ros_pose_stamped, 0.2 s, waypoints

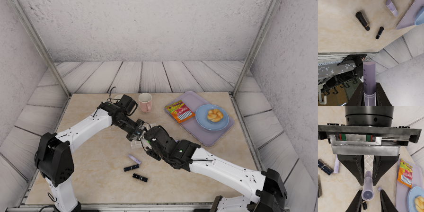R 254 -31 220, 67 34 -66, 72 -54 44, 27. L 281 -12 188, -22 -75 -62, 72 -55 41, 16. Camera -129 -57 884, 66 0 -75, 0 -100 0
right_pose: {position: {x: 0.2545, y: -0.0308, z: 0.2201}, orientation: {x: 0.775, y: 0.480, z: 0.409, w: 0.033}}
right_gripper: {position: 0.0273}
left_pose: {position: {x: 0.2806, y: -0.0120, z: 0.1881}, orientation: {x: 0.841, y: 0.320, z: -0.264, w: 0.347}}
left_gripper: {position: 0.0156}

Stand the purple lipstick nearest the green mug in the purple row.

right_pose: {position: {x: 0.2555, y: -0.0236, z: 0.2174}, orientation: {x: 0.773, y: 0.484, z: 0.409, w: 0.023}}
right_gripper: {position: 0.0208}
left_gripper: {position: 0.0000}
